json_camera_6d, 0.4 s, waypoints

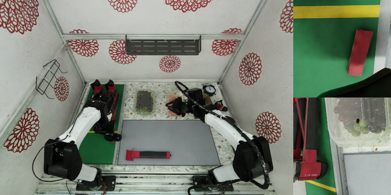R 129 52 839, -70 1 71, 55 63 54, 24. L -221 202 820, -1 66 75, 100 3 -1, 50. Camera 892, -1 -63 -77
{"right": {"position": [0.129, 0.052, 0.839], "rotation": [0.445, -0.773, 0.452, 0.554, 0.634, 0.539], "gripper": 0.024}, "left": {"position": [-0.221, 0.202, 0.820], "rotation": [0.028, -0.748, 0.663, 1.000, 0.026, -0.013], "gripper": 0.050}}

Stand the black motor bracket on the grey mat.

{"right": {"position": [0.217, 0.062, 0.888], "rotation": [0.337, -0.893, 0.299, 0.828, 0.433, 0.357], "gripper": 0.023}, "left": {"position": [-0.108, 0.196, 0.855], "rotation": [0.273, -0.756, 0.595, 0.962, 0.208, -0.178], "gripper": 0.009}}
